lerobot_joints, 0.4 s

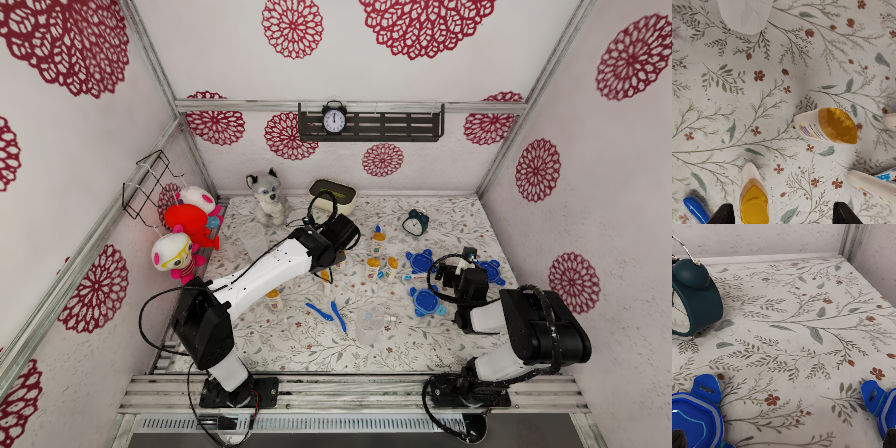R joints -4 91 13 55 10 1, 355 -349 93, 92 -21 -33, -20 -98 4, 93. L joints -45 95 82 -54 -22 -65, 319 83 193, 53 3 -84, 36 -91 20, 49. Camera -130 53 879, 64 0 -77, 0 -100 0
{"right_j1.pos": -3.6, "right_j2.pos": 90.7, "right_j3.pos": 12.7, "right_j4.pos": 55.3, "right_j5.pos": 9.8, "right_j6.pos": 1.1, "right_grip.pos": 100, "left_j1.pos": -44.7, "left_j2.pos": 95.2, "left_j3.pos": 81.8, "left_j4.pos": -54.3, "left_j5.pos": -22.4, "left_j6.pos": -64.8, "left_grip.pos": 52}

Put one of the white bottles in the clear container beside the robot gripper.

{"right_j1.pos": -3.6, "right_j2.pos": 90.7, "right_j3.pos": 12.7, "right_j4.pos": 55.3, "right_j5.pos": 9.8, "right_j6.pos": 1.1, "right_grip.pos": 100, "left_j1.pos": -54.4, "left_j2.pos": 102.9, "left_j3.pos": 89.7, "left_j4.pos": -71.5, "left_j5.pos": -27.9, "left_j6.pos": -77.9, "left_grip.pos": 52}
